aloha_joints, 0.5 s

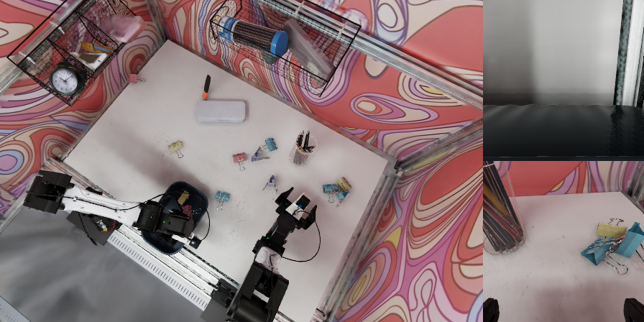R joints 3 98 24 53 10 3, 408 -309 72, 93 -12 -34, -13 -99 1, 94. L joints -71 95 55 -39 3 19, 92 2 25, 0 -20 -98, -100 0 0, 60. Camera 156 -215 1037, 26 16 -95, 53 -85 0
[-1.246, 1.656, 0.954, -0.673, 0.055, 0.333, 0.64, 0.057, 1.713, 0.425, 0.933, 0.175, 0.054, 1.00]

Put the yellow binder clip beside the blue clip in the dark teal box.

[-1.183, 1.564, 1.113, -0.940, 0.070, 0.415, 0.84, 0.057, 1.713, 0.425, 0.933, 0.175, 0.054, 1.00]
